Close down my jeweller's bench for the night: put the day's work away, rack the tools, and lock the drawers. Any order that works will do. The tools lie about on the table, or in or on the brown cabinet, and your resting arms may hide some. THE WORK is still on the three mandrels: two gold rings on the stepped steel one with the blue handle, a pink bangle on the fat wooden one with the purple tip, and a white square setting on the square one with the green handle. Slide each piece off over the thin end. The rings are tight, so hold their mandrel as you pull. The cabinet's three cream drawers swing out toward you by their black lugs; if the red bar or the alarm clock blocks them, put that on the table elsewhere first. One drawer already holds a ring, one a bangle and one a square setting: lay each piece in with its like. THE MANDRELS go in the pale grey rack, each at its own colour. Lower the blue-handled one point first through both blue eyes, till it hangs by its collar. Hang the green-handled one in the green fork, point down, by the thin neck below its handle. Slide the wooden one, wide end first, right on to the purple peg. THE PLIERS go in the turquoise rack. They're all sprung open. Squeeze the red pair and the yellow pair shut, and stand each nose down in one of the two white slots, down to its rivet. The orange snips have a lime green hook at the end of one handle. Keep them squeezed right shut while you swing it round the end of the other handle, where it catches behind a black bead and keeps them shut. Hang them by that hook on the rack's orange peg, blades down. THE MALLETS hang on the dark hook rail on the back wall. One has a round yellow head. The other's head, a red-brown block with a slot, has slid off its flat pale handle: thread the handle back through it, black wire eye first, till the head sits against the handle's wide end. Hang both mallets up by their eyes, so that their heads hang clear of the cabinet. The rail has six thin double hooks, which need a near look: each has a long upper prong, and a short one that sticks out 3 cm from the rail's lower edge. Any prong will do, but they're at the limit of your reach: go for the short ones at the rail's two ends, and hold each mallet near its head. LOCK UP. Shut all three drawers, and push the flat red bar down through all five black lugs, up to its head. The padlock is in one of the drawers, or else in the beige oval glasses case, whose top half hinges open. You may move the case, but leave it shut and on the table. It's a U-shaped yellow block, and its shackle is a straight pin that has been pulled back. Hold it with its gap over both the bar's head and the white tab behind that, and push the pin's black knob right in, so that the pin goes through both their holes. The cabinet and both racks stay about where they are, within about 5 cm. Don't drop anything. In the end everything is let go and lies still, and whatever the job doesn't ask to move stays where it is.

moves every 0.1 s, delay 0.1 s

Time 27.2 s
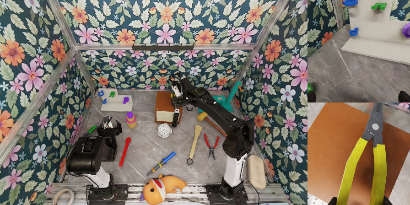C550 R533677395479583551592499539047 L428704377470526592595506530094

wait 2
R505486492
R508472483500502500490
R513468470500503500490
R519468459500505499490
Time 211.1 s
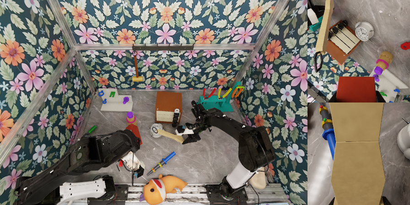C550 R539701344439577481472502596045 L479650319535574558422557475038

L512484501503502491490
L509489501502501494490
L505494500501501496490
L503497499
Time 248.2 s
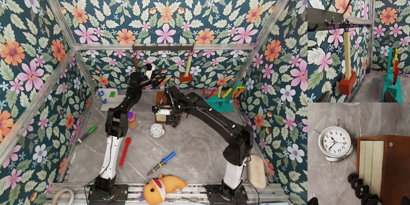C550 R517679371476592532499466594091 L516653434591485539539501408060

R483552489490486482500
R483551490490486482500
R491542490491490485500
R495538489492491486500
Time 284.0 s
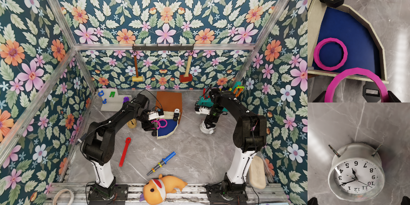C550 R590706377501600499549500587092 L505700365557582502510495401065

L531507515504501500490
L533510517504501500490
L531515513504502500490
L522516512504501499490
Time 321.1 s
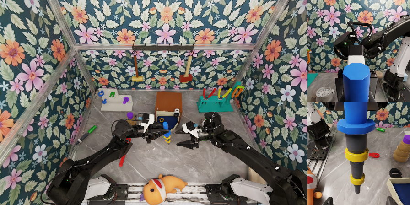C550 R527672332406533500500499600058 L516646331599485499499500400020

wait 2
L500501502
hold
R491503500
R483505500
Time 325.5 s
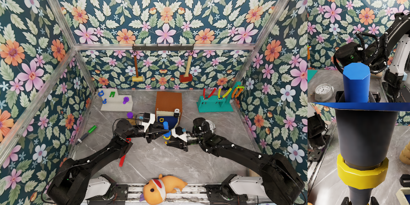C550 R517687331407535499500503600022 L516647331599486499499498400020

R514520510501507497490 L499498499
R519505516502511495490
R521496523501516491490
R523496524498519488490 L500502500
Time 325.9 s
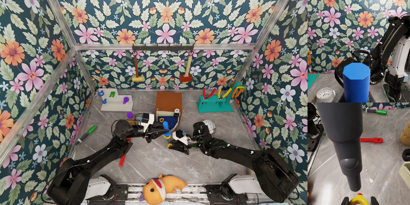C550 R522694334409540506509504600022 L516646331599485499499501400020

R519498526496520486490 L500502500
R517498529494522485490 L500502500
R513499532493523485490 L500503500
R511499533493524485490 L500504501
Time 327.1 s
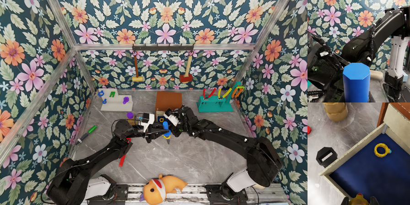C550 R518693364449576541566504575022 L516646331599486499499500400020

R496505524495517489490
R502511515496513491490
R505515509497509493490
R503516507498506495490
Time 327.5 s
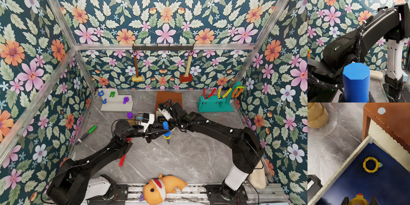C550 R516697370462582543576501565022 L516646331599486499499500400020

R500514505499504497490
R499509504
R499507504
R499508504
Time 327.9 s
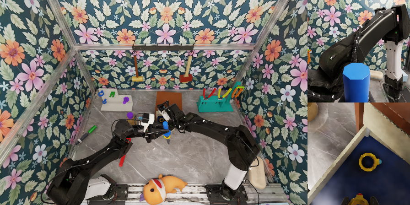C550 R516701371465583543578500563022 L516646331599486499499500400020

R500512503
R500514502
R500513502
R500509502
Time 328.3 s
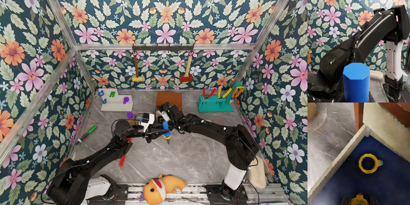C550 R516704371465583543578500563022 L516646331599486499499500400020

R500505502
R500503502
R500503502
R501504502
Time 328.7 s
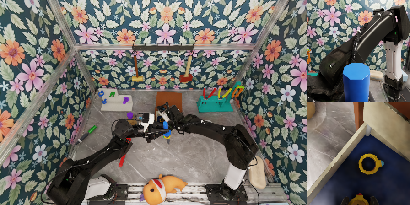C550 R516704371465583544578500563022 L516646331599486499499500400020

R501504501
R501504501
R501503500
R501502500
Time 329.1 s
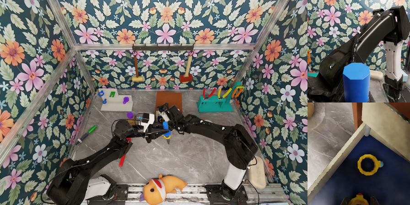C550 R516704372465583544578500562022 L516646331599486499499500400020

R501502500
R501502499
R501502499
R501502499
R501502499
R501502499
R501502499
hold
R501502499500500499514
R501502499500500499512
R501502499500500499510
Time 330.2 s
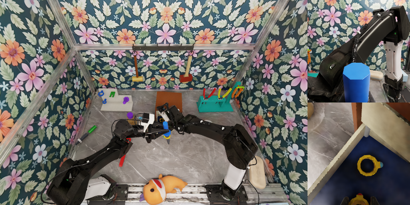C550 R516705371466583544578499562033 L516646331599486499499500400020

R499498500
R498494501
R498494501
R499494502
R499494502
R500477501
R501460500501499502500
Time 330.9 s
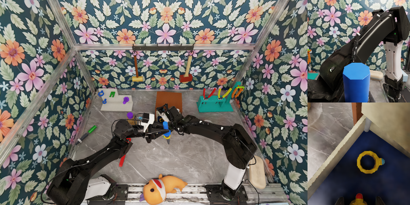C550 R516706371467584543578499562033 L516646331599486499499500400020

R509449491503495505500
R517444481505490509500
R525451471505486511510
R529466466505483511510
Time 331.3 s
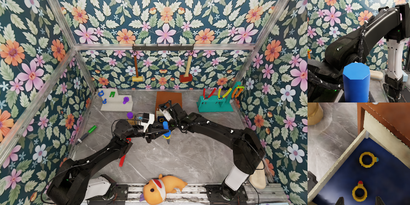C550 R520691367459579545575501567037 L516646331599486499499500400020

R524481469503484509506
R518483469504481510506
R513477469506479512506
R509477475506482512500
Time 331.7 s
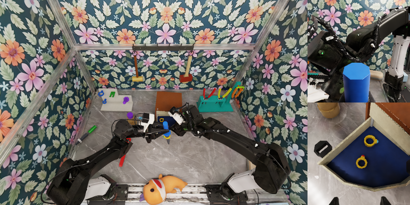C550 R529687357447575540564505576048 L516646331599486499499500400020

R506472474508480513506
R505471471508478515506
R505471467508475516500
R503468465508474517500
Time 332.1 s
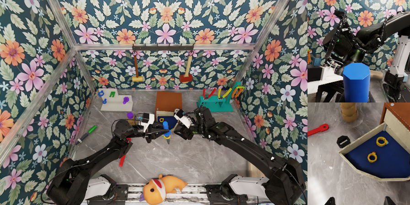C550 R533679350433565535551507586054 L516646331599486499499500400020

R497467464508473517500
R494470463507472516500
R491472463507472516500
R488473465506472516500
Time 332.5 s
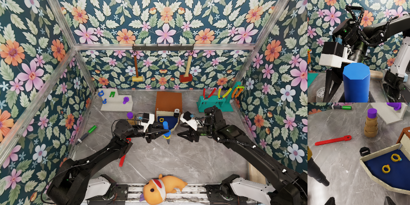C550 R532670342417552522529505596054 L516646331599486499499500400020

R484471467507473517500
R480468470507473517500
R485474479506480514500
R490480487505486510500
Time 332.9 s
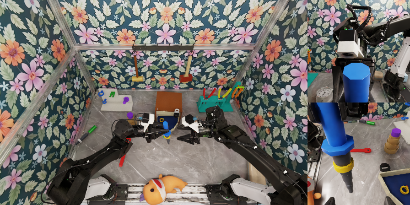C550 R527664334409540505507504600054 L516646331599486499499500400020

R495484492505492507500
R496486495504494505500
R497487496504495505500
R497488496503496504500
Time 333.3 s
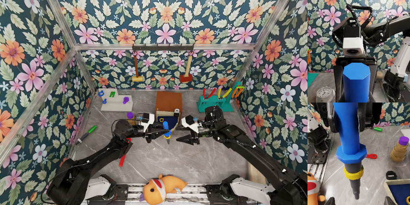C550 R526663333407537502503502600054 L516646331599486499499500400020

R498490497503497503500
R499492498502498502500
R499496499
hold
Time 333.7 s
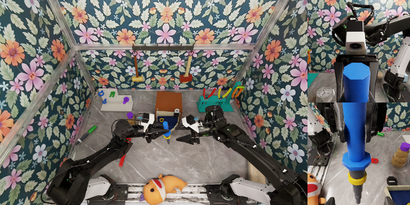C550 R526660332406534500500500600054 L516646331599486499499500400020

hold
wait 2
R491504500500501501500
R483507500
R479511501
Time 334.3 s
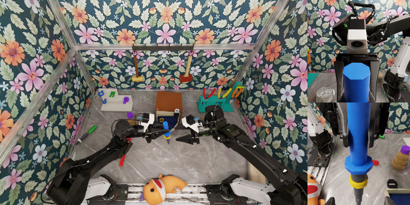C550 R523659331405532498497497600054 L516646331599486499499500400020

R483516504498503500500
R486517508497505499500
R489516508497505498500
R490514507497505498500
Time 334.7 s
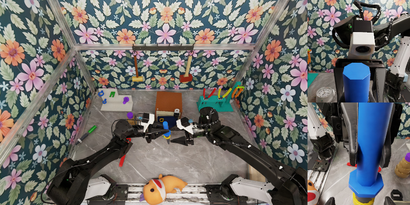C550 R517660331405531497496496600054 L516646331599486499499500400020

R491514507496505498500
R492515506496504498500
R493516506496504498500
R493517505496504497500
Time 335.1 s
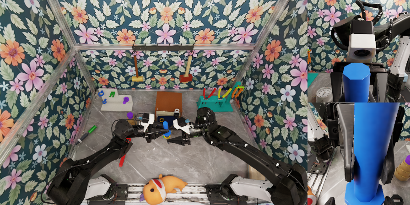C550 R514661331405530498496496600054 L516646331599486499499500400020

R496516505496504497500
R499515505496504497500
R501514505496504497500
R501513504496504497500
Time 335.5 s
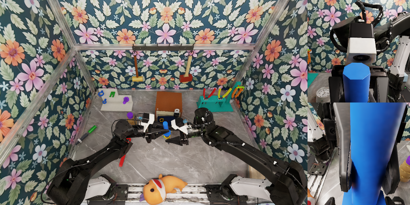C550 R513661331405530498496496600054 L516646331599486499499500400020

R501513504496504497500
R501513504496504498500
R501512503497503498500
R501509502498502498500
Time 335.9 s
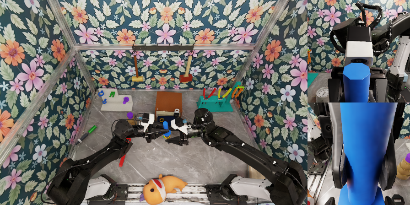C550 R513664332405532499499498600054 L516646331599486499499500400020

R500503502
hold
hold
hold
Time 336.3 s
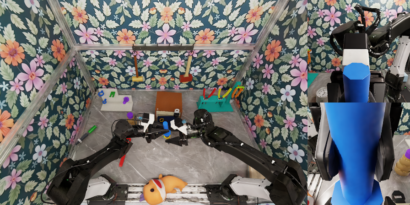C550 R513665332406533500500499600054 L516646331599486499499500400020

R500500499500500500460
R500500499500499500460
R500500499500499500464
R501500500500500500472
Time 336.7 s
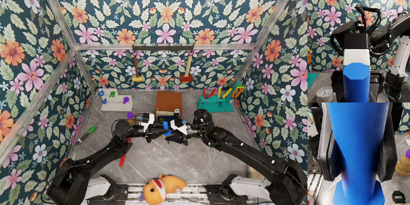C550 R513665332406533500500499600028 L516646331599486499499500400020

R501499500500500500472
R500500500500500500472
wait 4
R501504500
R502509501
R503513501
R503517500
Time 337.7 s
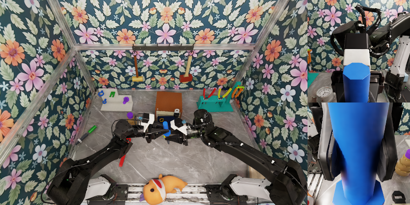C550 R513665332405532500500498600028 L516647331599486500499499400020

R504525500 L500498499
R505533500 L499496499
R507542500 L499494499
R507544501 L499495499
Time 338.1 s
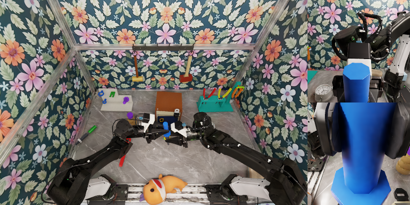C550 R514675331406534499500502600028 L516647331599486499499499400020

R504523502503499502490 L500497499
R503514504505499504490 L500498500
R502510504506499504490
R502514502505499504490
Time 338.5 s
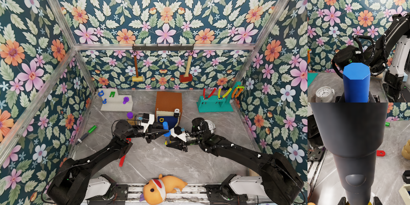C550 R516684332406535500501503600028 L516646331599485499499499400020

R502510502504498503490
R502507502504498503490
R502504503505499503490
R502506501504499503490
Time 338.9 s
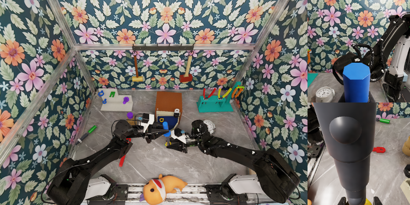C550 R516689332406535500500502600028 L516646331599485499499500400020

R502507500503499502490
R502506501503499502490
R502505501504499503490
R502506501504499502490
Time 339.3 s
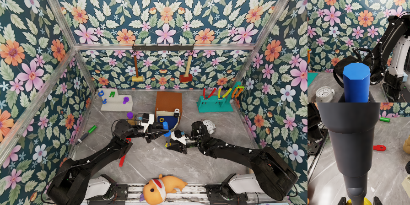C550 R517692332406534500500502600028 L516646331599486499499499400020

R502505501503499502490
R501501502503499502490
R501498501503499502490
R502498500503499502490
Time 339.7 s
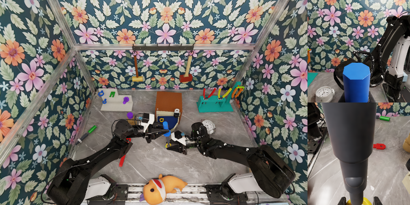C550 R517694332406534500500501600028 L516646331599486499499499400020

R502498500502499502490
R502498500502499502490
R501498500
hold
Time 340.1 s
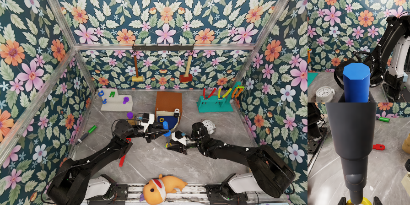C550 R517693332406533500500500600028 L516646331599486499499499400020

hold
hold
hold
hold
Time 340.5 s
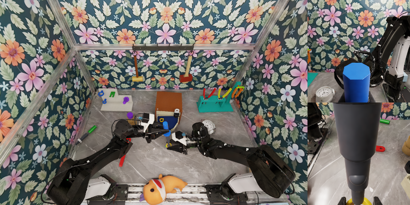C550 R517693332405532500499499600028 L516646331599486499499499400020

R498495509500499495490 L487497508500495501490
R495489518501498490490 L475493517499490501490
R492483525501497486490 L466491522499486501490
R492484527501497483490 L464492524498486502490
R496496523498498479490 L465497524496487503490
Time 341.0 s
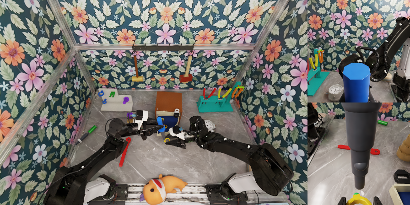C550 R514685340408538499496494600028 L507642337598485513513501401020

R500506520496498477490 L466499524495487503490
R501511519496498476490 L465501523495488503490
R501512519496498477490 L466500522496489503490
R502511519497498477490 L466500522496489503490
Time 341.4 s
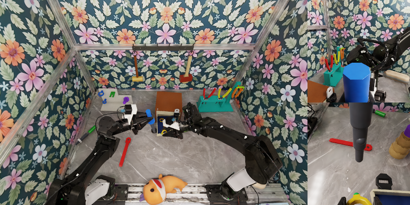C550 R511684349416554497492495600028 L495640347594487531531499405020

R502514518498498477490 L466500521496489503490
R501515518498497478490 L465500520496489502490
R501517517498497478490 L466500520496489502490
R501521515498497479490 L466501521496489502490
